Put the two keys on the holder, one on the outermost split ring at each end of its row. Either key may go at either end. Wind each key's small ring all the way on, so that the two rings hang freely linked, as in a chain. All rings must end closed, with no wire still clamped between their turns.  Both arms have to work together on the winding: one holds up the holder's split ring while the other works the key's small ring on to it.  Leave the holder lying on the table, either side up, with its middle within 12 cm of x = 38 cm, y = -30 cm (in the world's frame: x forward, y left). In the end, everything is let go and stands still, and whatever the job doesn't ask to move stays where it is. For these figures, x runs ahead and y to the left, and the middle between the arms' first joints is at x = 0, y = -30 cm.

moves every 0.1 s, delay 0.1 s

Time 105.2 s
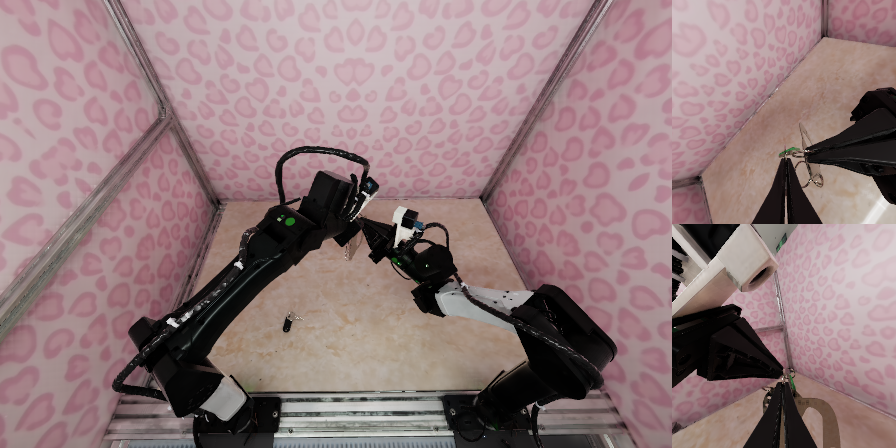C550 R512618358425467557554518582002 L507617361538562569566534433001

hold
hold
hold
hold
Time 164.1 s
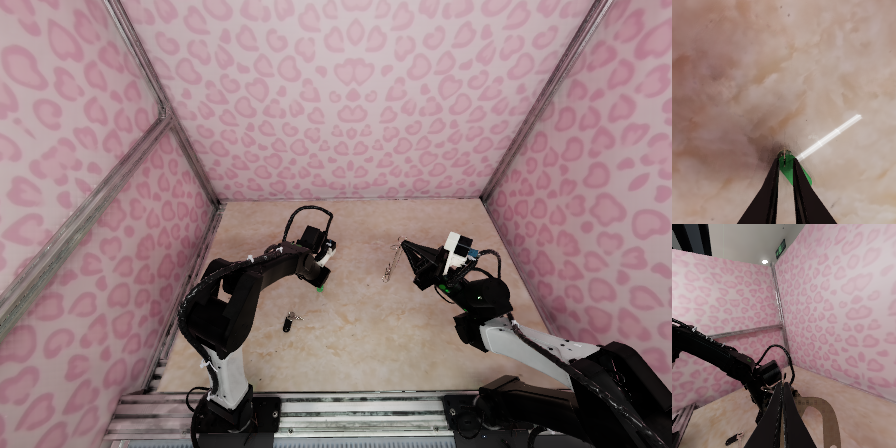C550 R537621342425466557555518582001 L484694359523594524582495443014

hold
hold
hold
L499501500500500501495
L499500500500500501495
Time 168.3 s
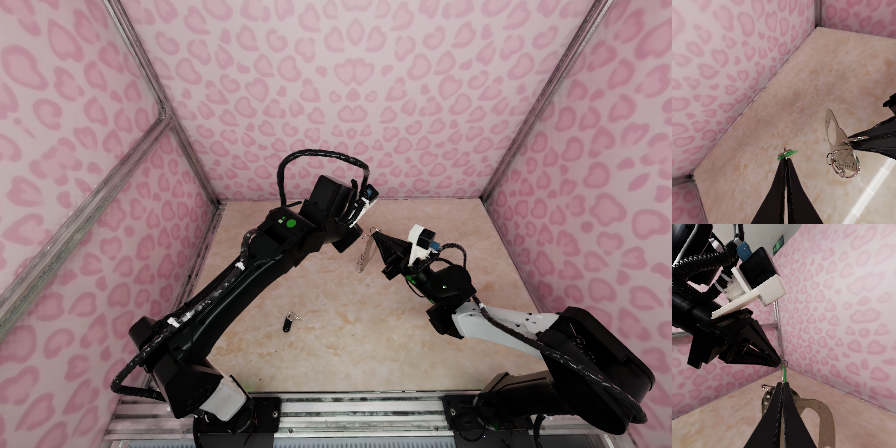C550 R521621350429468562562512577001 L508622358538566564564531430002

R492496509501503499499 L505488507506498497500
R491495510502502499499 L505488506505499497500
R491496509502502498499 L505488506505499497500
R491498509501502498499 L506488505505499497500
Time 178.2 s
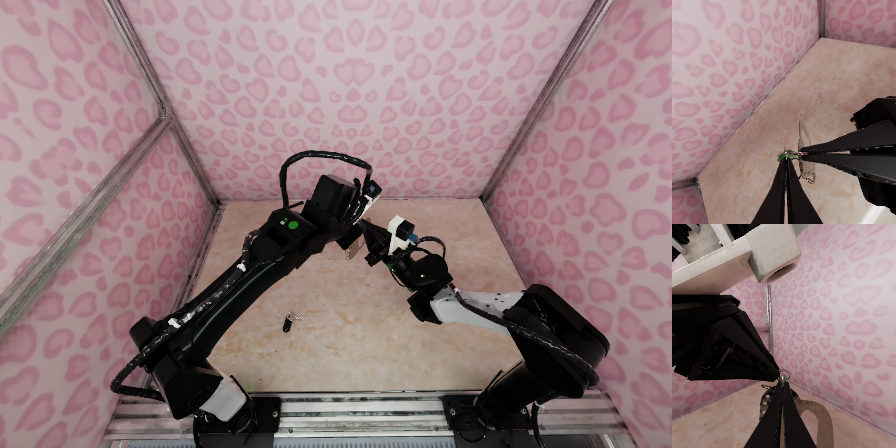C550 R513619358434463565569504572001 L509619360539562568566533432002

R502499501
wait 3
R501499501
R501499502
R502499502
R502499502
R502499503
R502499503
R502499503
R502499502
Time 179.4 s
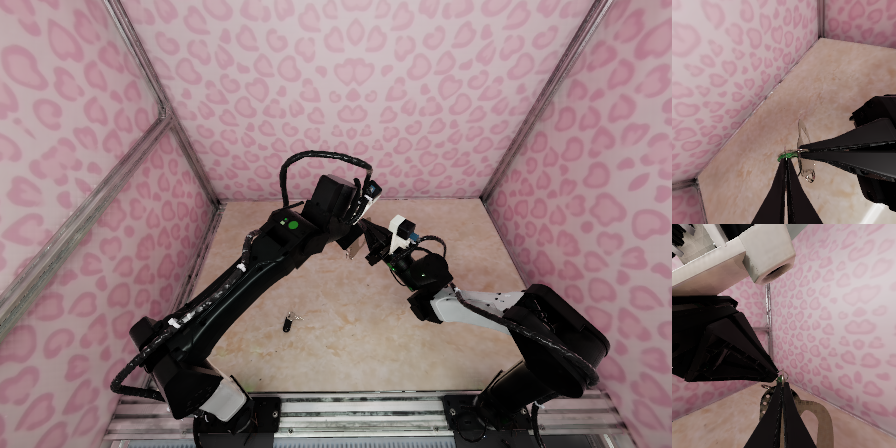C550 R514619358434463565569505573001 L509619359539562568566533432002

R502499502
R502500502
R502500502
R501500502
R501499502
R501500502
R501500502
hold
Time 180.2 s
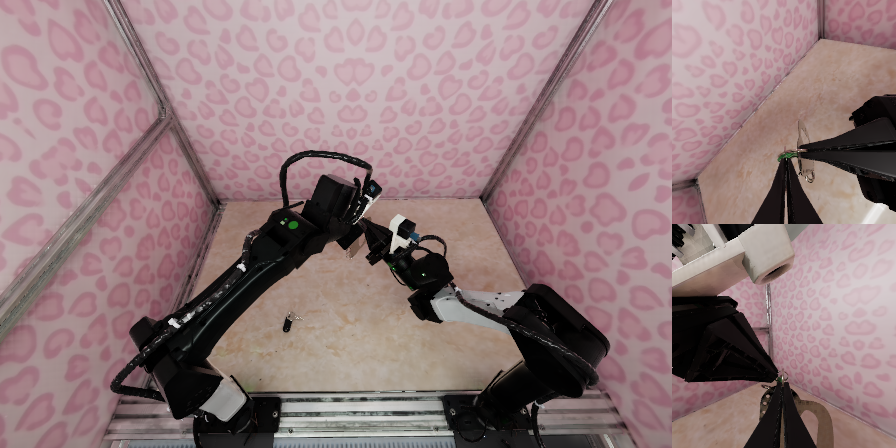C550 R514619359434463565569504573001 L509618360539561568566533432002

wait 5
R501501501
R502501502
R502502502
R502502503
R503502503
R503502503
R503502503
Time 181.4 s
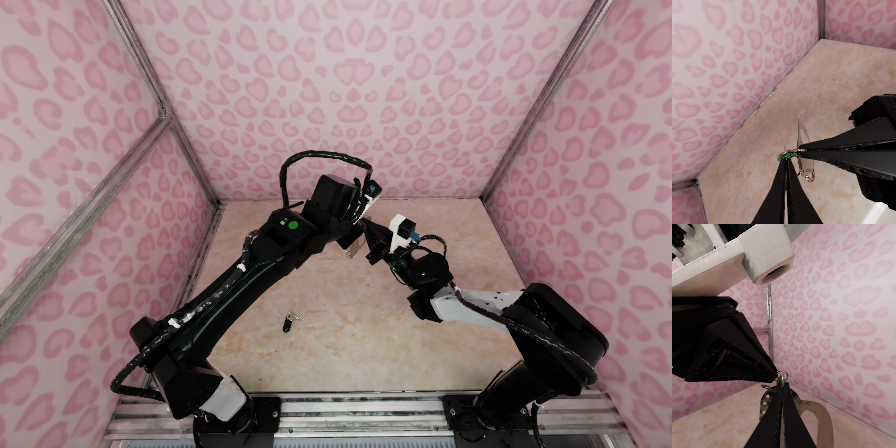C550 R514619359433463564568504573001 L509618360539561568566533432002

R503502503
R503502503
R503502503
R503502503
R502502503
R502503503
R502502503
R502502503
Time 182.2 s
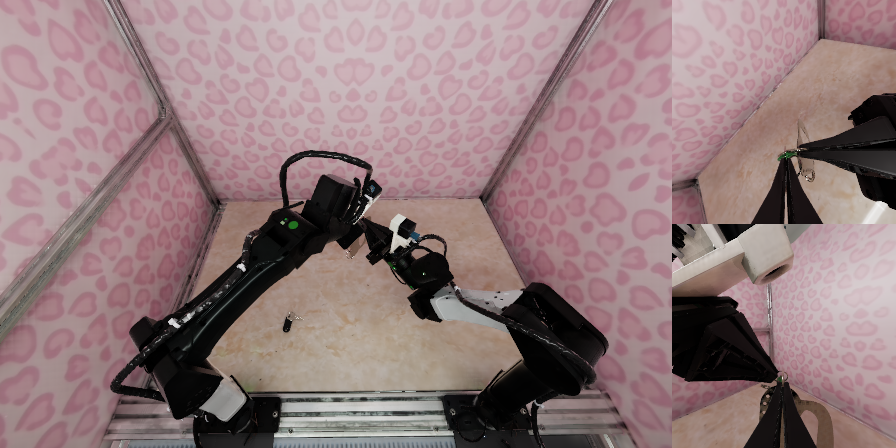C550 R514619359433462564568504573001 L509618360539561568566533432002

R502502503
R502502503
R502502503
R502502502
R502502502
R502502502
R502502502
R502502502
R502502502
R502502502
R502502502
R502502502
R502502502
R502502502
R502502502
R501502502
R502502502
R501502502
R502502502
R502502502
R501502502495498504499
R501502502490496508499
R501502502487494512499
R501502501485492514499
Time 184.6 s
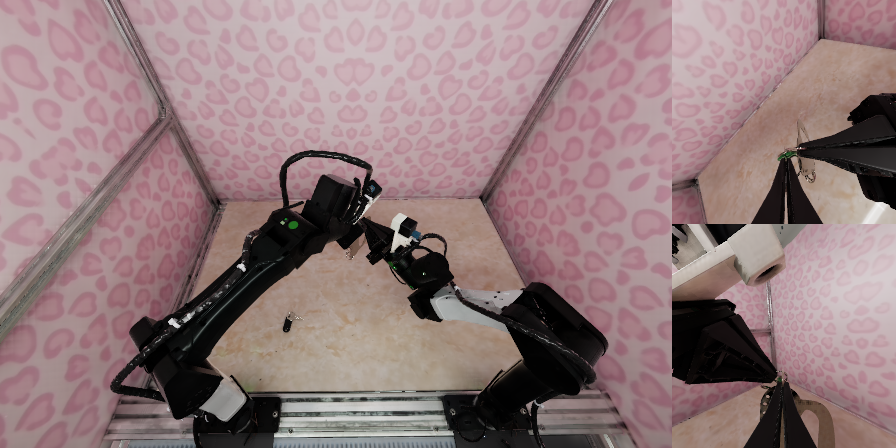C550 R514619359433462564565512575001 L509618360539561568566533432002

R501502501484492515499
R500501500484491516499
R500501500488494511499
R500501500492496507499
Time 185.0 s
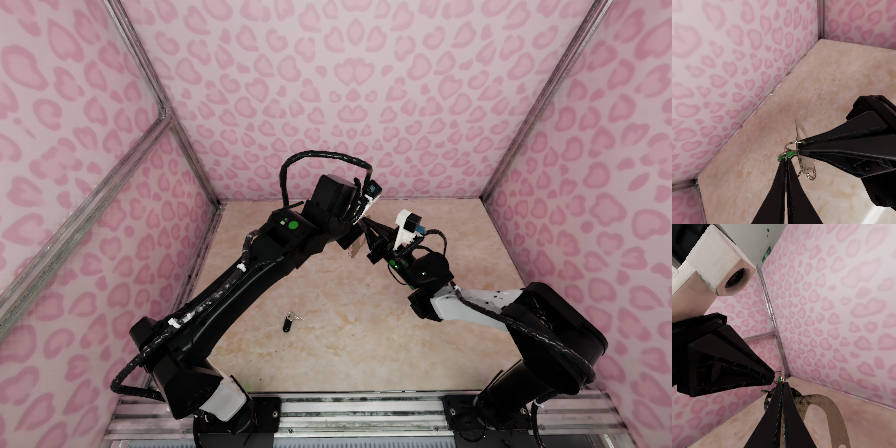C550 R514619359433463565556532576001 L509618360539561568566533432002

R500501499496498504499
R499501499498499502499
hold
hold
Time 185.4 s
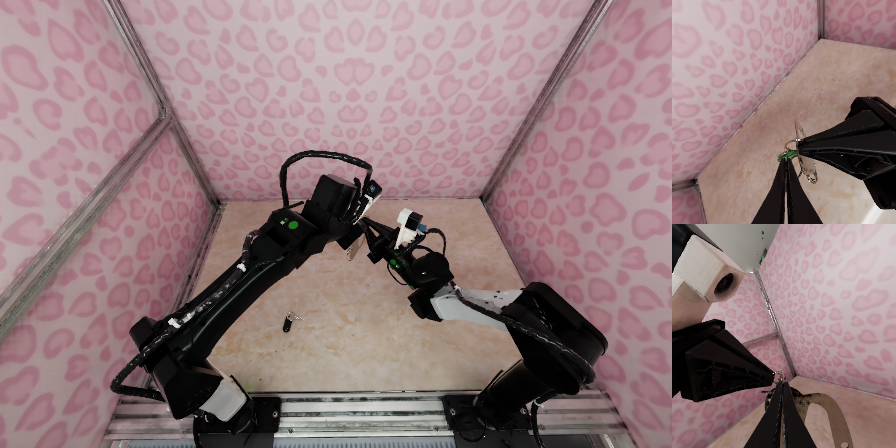C550 R514619359434463565554536576001 L509618360539562568566533432002

hold
hold
hold
hold
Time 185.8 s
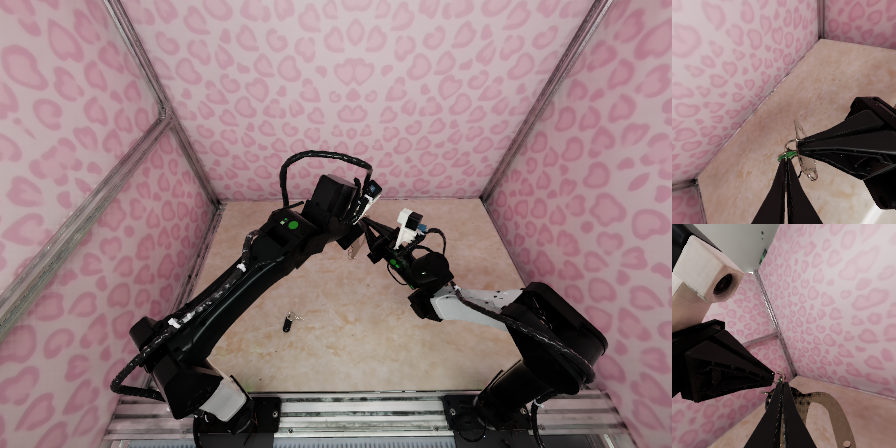C550 R514619359434463565554536576001 L509618360539562568566533432002

R499501499496497504499
R499502499492494509499
R498502499488492513499
R498503499486491515499
R498503499485490515499
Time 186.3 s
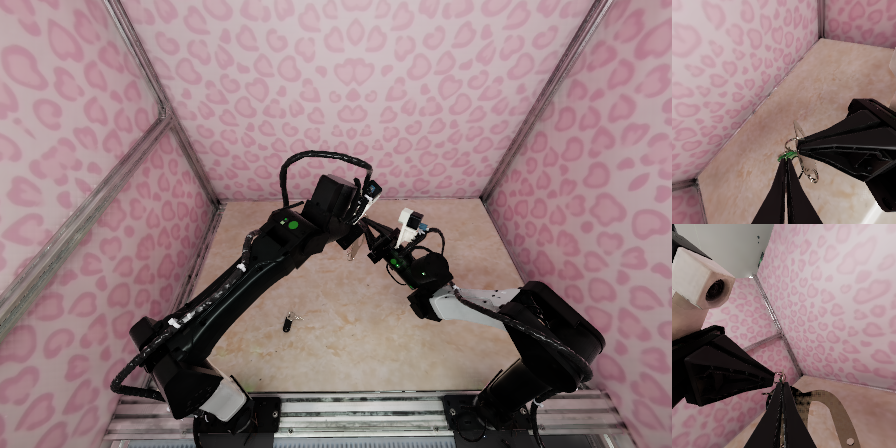C550 R514619359434462564546547575001 L509619360539562568566533432002

R498503499484490516499
R498502499483490516499
R498503499483489516499
R497503499483489516499
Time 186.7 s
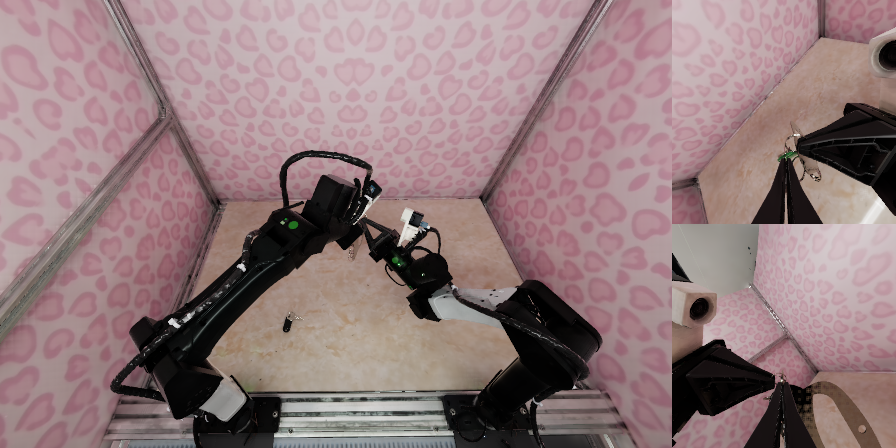C550 R514619360434461564531564570001 L509619359539562568566533432002

R497503498483489517499
R497503498483489517499
R497503498483489516499
R497503498483489516499
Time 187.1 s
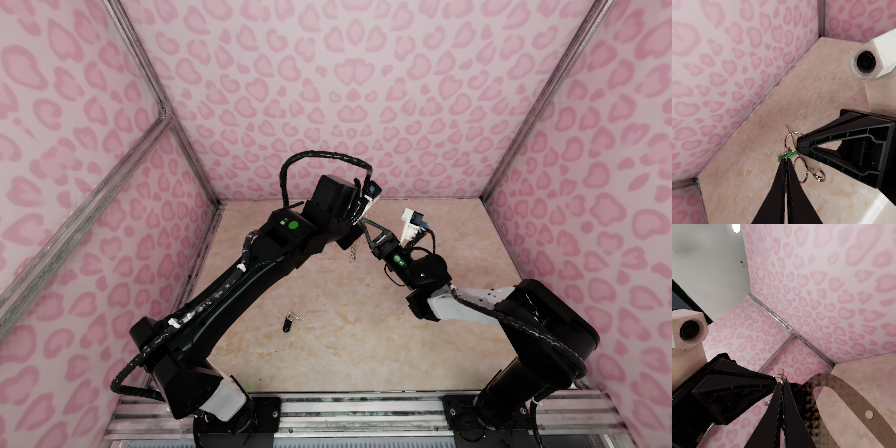C550 R514620360435460565513579561001 L509619359539562568566533432002

R497502498483489516499
R497502498488492512499
R497502498492494507499
R497502498496496503499
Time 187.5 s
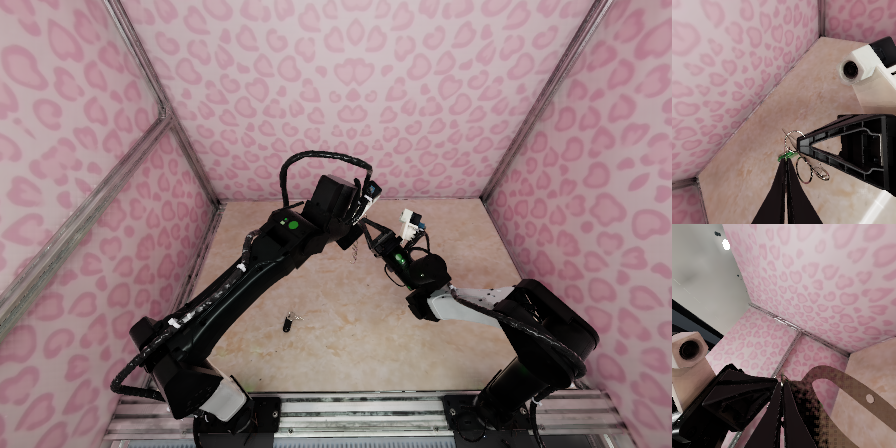C550 R514620360435460565498586550001 L509619359539562568566533432002

R497502497498497501499
R497502497
R496502497
R496503497
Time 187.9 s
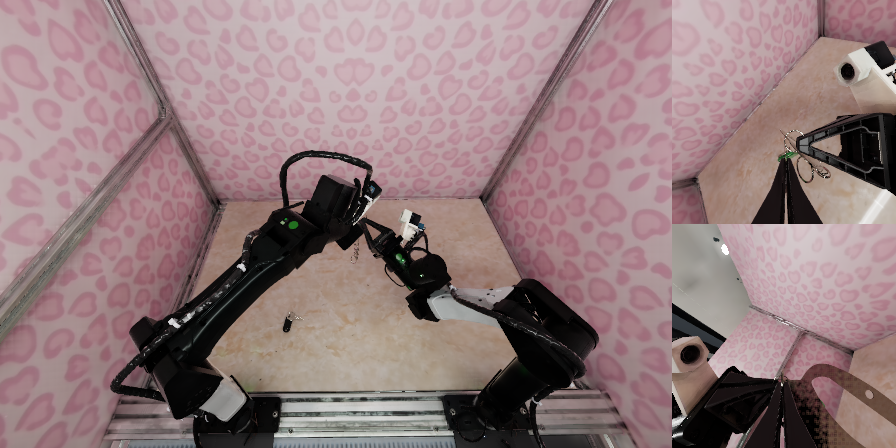C550 R514620360436460565495587549001 L509619359539562568566533432002

R496502497
R497502497
R497502497
R497502497
R497502498
R497502498
R497502498
R497502498
R497502498
R497502498
R497502498
R497502498
R497502498
R497502498
R498502498
R498502499
R499501499
R499501499 L501498501
R498501498497498503499 L501498501
R498501497493496506499 L501498501
R498502498490494509499 L501498501
R498502497487493512499 L501498501
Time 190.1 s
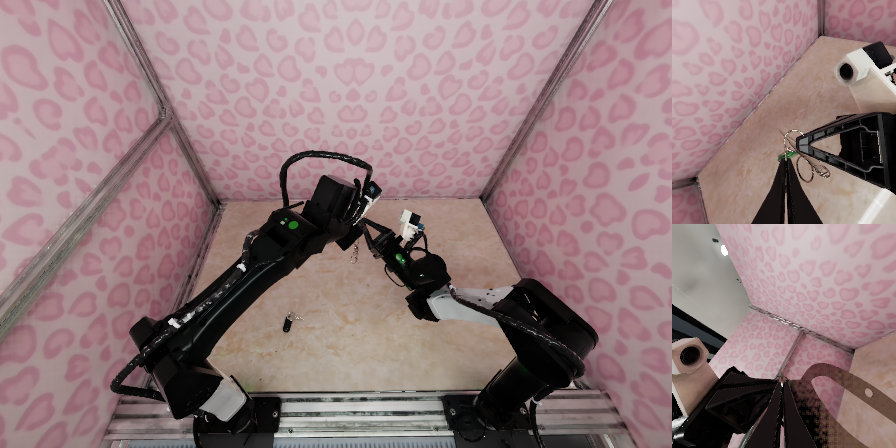C550 R514620360435460565492588546001 L508619359539563568566533432002

R498502497486492513499 L501498501
R498502498485491514499 L501498501
R498501498488493511499 L501498501
R498502498492495508499 L501498501
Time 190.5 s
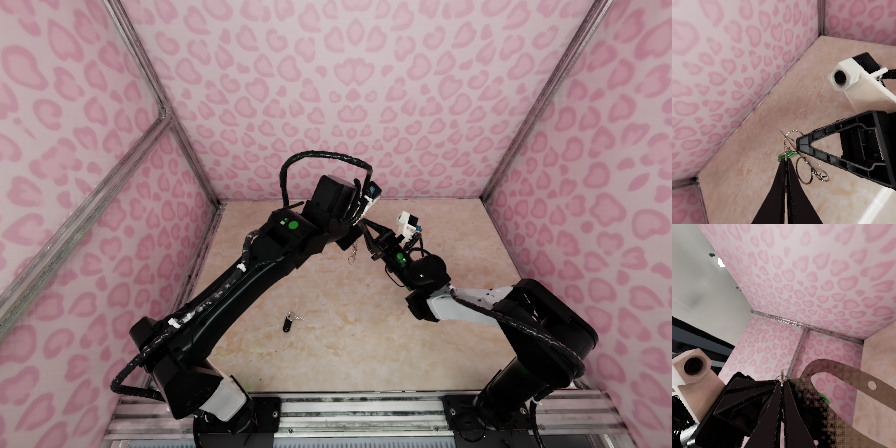C550 R514620360436460565480591536001 L508619359538563568566533432002

R498501498494497505499 L501498501
R498501498496498504499 L501498501
R498501498497498503499 L501498501
R498501498497499502499 L501498501
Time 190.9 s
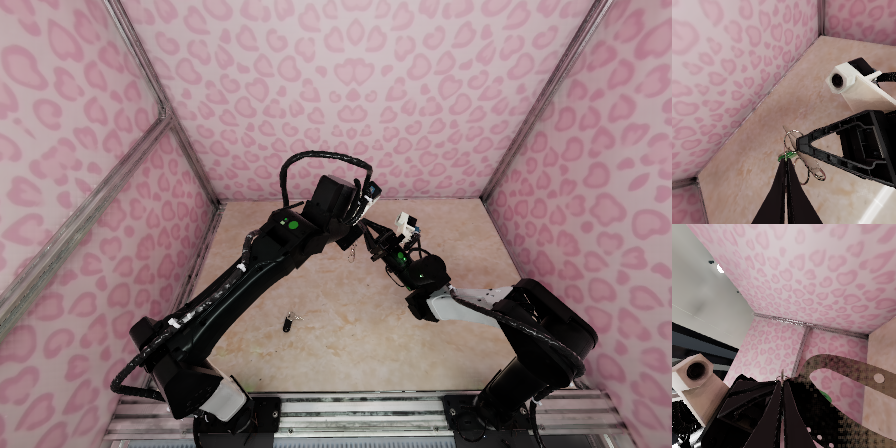C550 R514620360436460566477592533001 L508619359538563568566533432002

R498501498 L501498501
R498501498 L501498501
R499501498 L501498501
R499501498 L501498501
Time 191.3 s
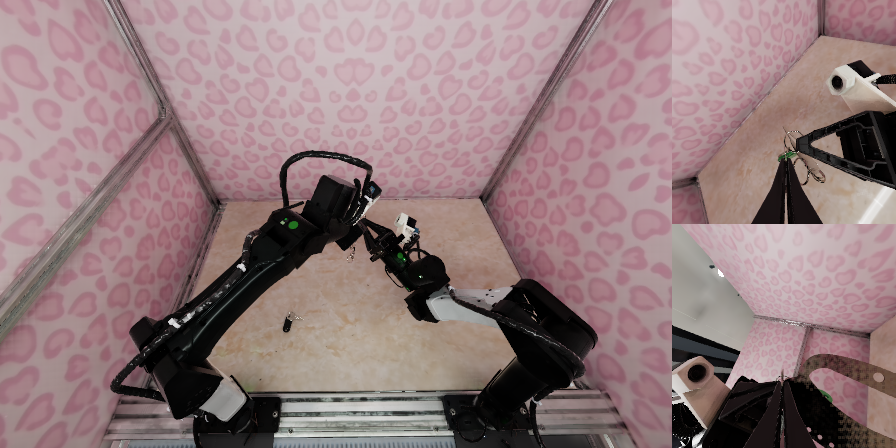C550 R514620360437460567475592531001 L508619359538563568566533432002

R499501498 L501498501
L501498501
R500498499
R501497500
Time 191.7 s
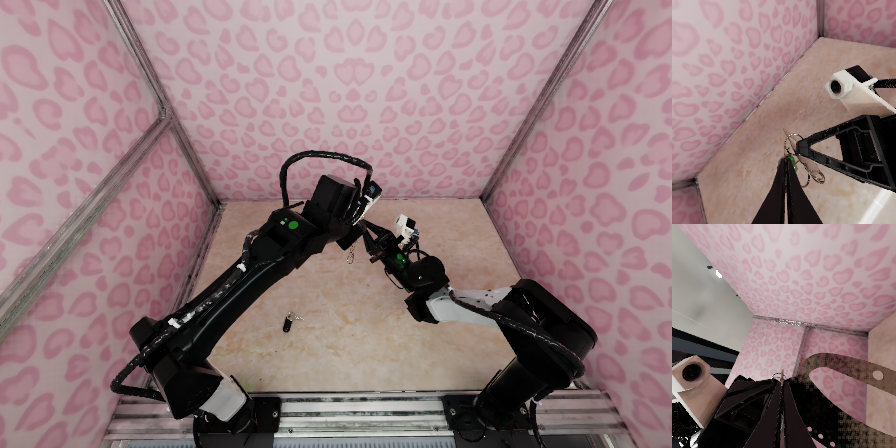C550 R514621360437461567475592530001 L509619359539562568565533432002

R501497499
R501497499
R501497500
R501497499
R501497499
R501498500
R500498499
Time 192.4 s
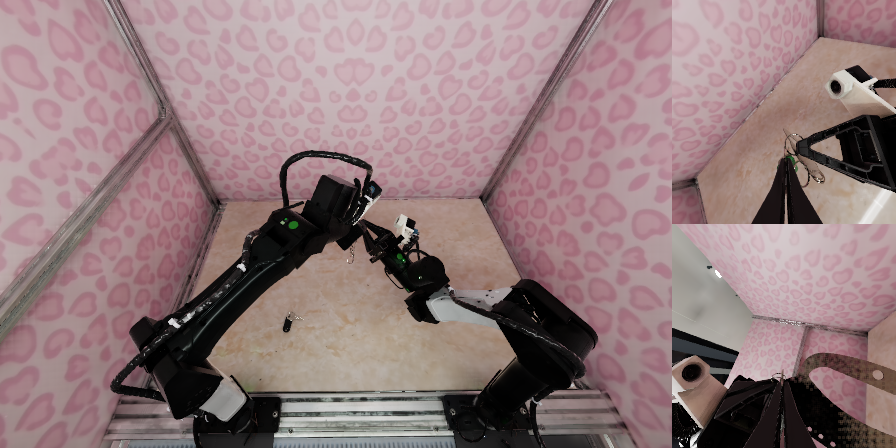C550 R514621360436462567476592530001 L509619359539562568565533432002

R500498499
R501498499
R501498500
R500498499
R500498499498497504499 L499500501506502495500
R500498500495496507499 L499500501511505490500
R499497499491493511499 L499500500515508485500
R499494498490492514499 L501497499517512483500
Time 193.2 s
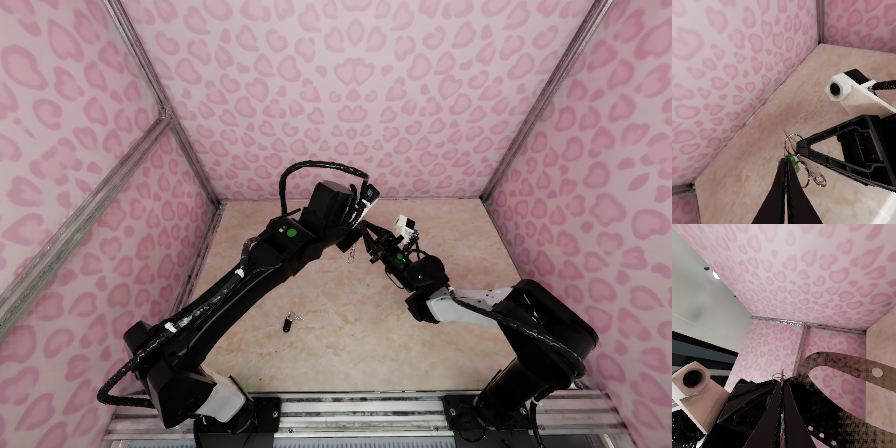C550 R514622360435463567473593525001 L508621359545554571566533433002

R501493499489492516499 L503495500518513482500
R502492499488493517499 L504494500519513482500
R502491499488493518499 L504493500519513482500
R502490499488493518499 L505492500520513481500
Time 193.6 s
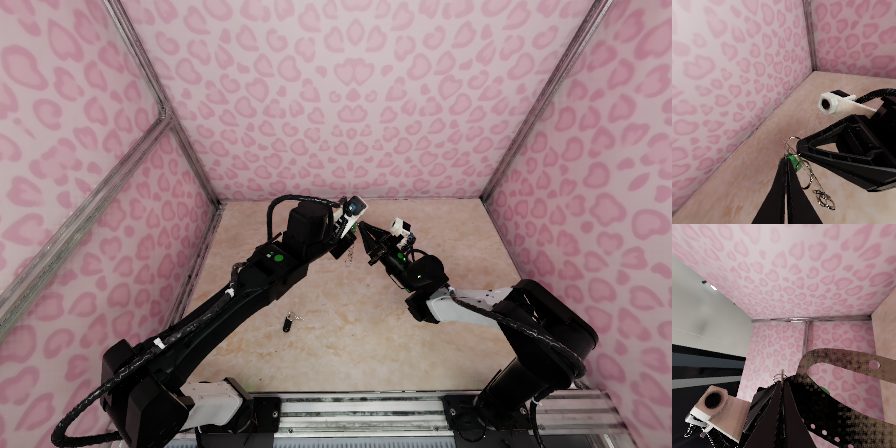C550 R513623360435465567462592511001 L508622360560533573565533432002

R502490498492494515499 L505491499515511486500
R502490498495497511499 L504489497510508491500
R502489498499499509499 L503488496506505495500
R502491499500500507499 L501490496504503497500
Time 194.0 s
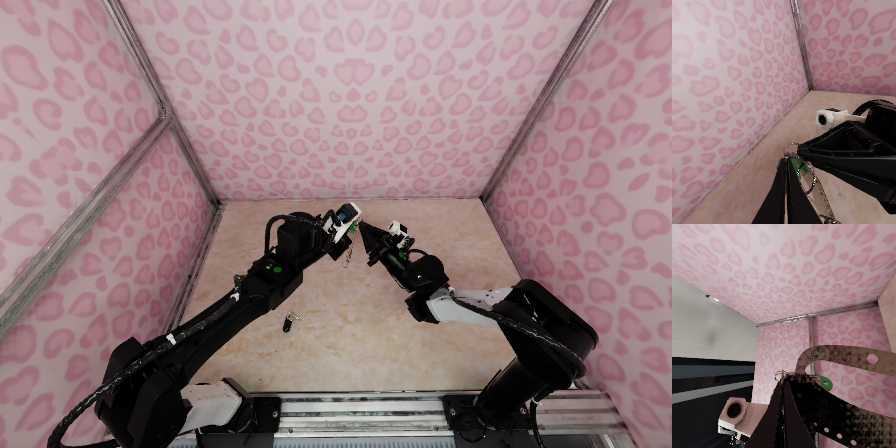C550 R513622360435463567453588504001 L509621361567520571564533431002

R501493499499500505499 L500493497503502498500
R501495500499500504499 L499496497502502498500
R500495500500500503499 L498498497
R500496500 L499499497
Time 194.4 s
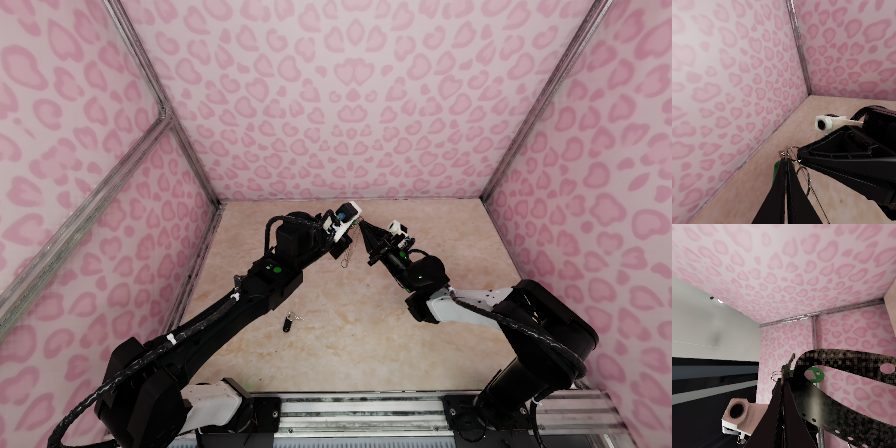C550 R514622359436462567451587502001 L509620360569516571563533430002

R500496500 L499499497
R500497500
R500498501 L500502499
L500503500
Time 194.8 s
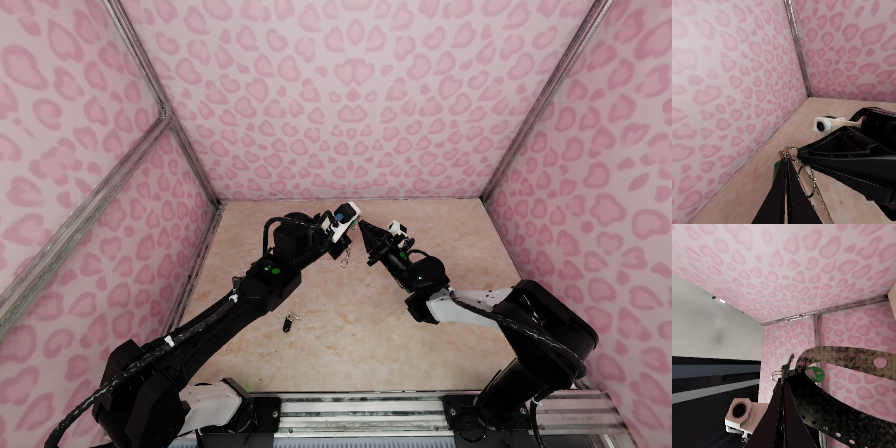C550 R513621359436461566450587503001 L509619360570515570563533430002

R500500502 L500503500
L500503500
L500503500
L500503500
L500503500
L500503500
L500504500
L500504500
L500504500
L500504500
L500504500
L500504500
L500504500
L500504500503502497500
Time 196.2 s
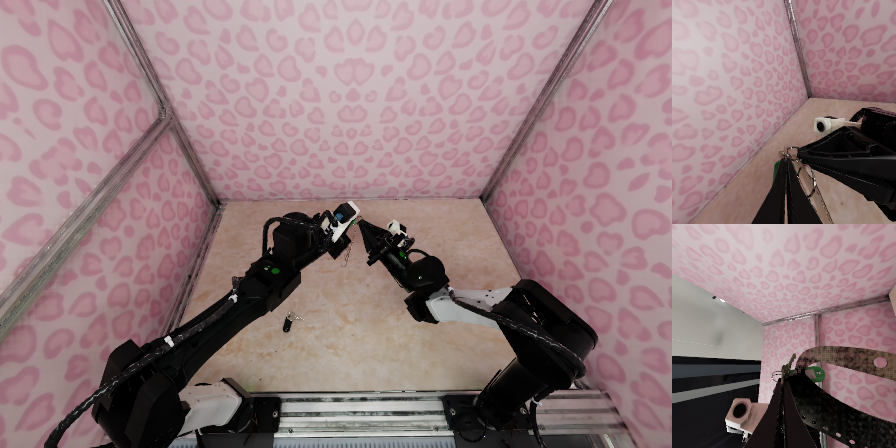C550 R513621359436461566450587503001 L509619360570515570563534430002

R501500501499500501499 L500504500507505493500
L501503500511507490500
R502497499499499502499 L504498499513509487500
R502496499499499503499 L506495501514509486500
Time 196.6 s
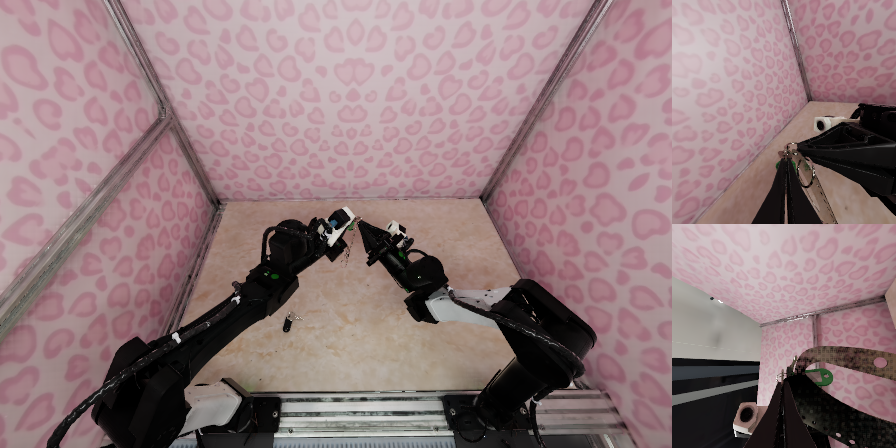C550 R513622359436462566451587502001 L507621360574503568563535430002

R502496499499499504499 L506495501514510485500
R502496499499499503499 L505493500510508488500
R502495499499499503499 L504493499506505492500
R501496498 L503493499503503495500
